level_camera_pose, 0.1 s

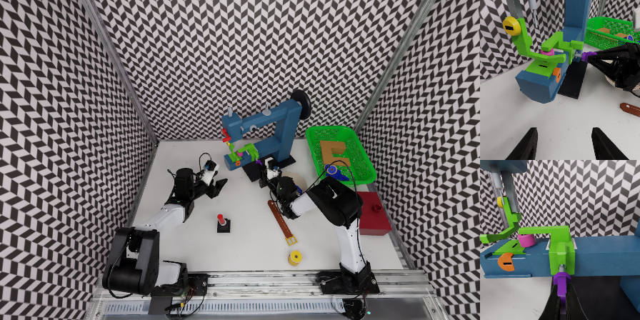R 82 746 567, -46 -3 89, 89 1 46, 7. L -95 713 484, 63 34 70, 74 1 -67, 53. Camera 884, -1 78 63, 100 2 0
R521686392454497589589501546007 L476678371563534570574501433053

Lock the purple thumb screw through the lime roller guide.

R520688392454500589589501546000 L476678371563535570574501433053
